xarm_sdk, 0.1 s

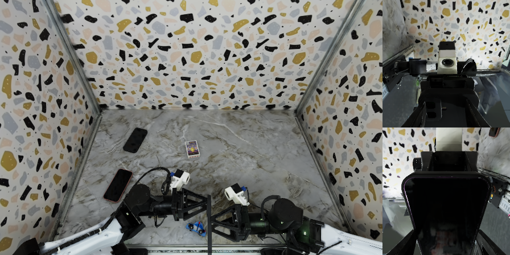R 47 -14 259, 0 100 -6, -1 -6 -100, 74. L 106 18 253, 1 -100 5, 1 5 100, 45. Camera -138 62 889, 65 -1 -76, 0 -100 1
right.set_servo_cartesian([46.6, -14.0, 258.9, -93.3, 0.9, 0.0])
right.set_gripper_position(674)
left.set_servo_cartesian([105.8, 17.5, 252.5, 86.9, 0.8, 0.6])
left.set_gripper_position(416)

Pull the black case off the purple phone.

right.set_servo_cartesian([45.1, -13.1, 257.6, -93.3, 0.9, 0.7])
right.set_gripper_position(452)
left.set_servo_cartesian([103.7, 12.9, 255.5, 86.9, 0.5, -0.4])
left.set_gripper_position(418)
